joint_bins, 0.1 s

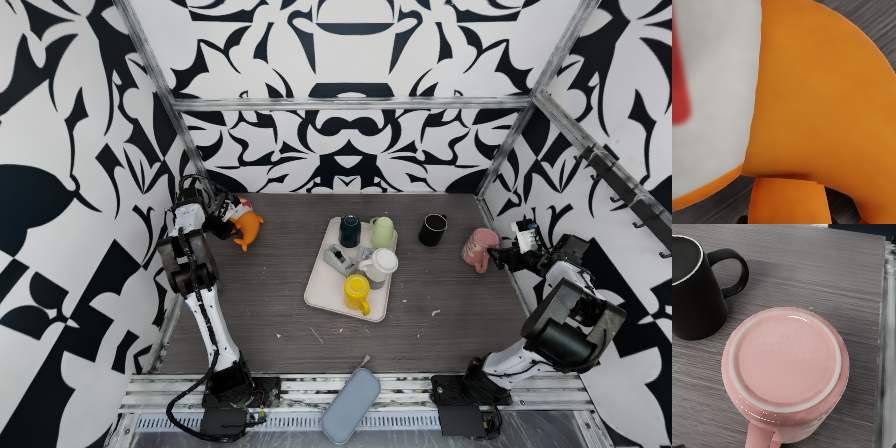R joints -41 92 58 -19 -44 -42, 368 -471 145, 79 22 -57, 28 -96 1, 90. L joints 22 135 113 -50 25 55, 514 432 53, 40 -29 -87, -60 -80 0, 34. Camera -126 63 885, 63 -1 -78, -1 -100 1

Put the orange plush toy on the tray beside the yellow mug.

128 128 127 128 128 128 247 128 128 128 128 128 128 0
